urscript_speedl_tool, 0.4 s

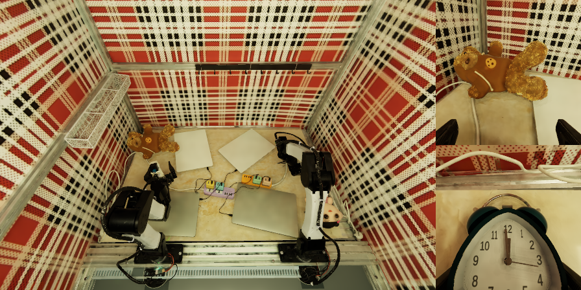R 469 859 545, 73 69 2, 1 3 -100, 92. L -289 753 477, -30 5 95, 95 -7 31, 93. Camera 890, 0 77 63, 100 0 0

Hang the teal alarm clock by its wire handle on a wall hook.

speedl(in_tool([0.000, -0.001, 0.001, 0.00, 0.00, 0.00]), a=5) # right
rq_move(131) # right
speedl(in_tool([0.000, 0.000, 0.000, 0.00, 0.00, 0.00]), a=5) # left
rq_move(0) # left
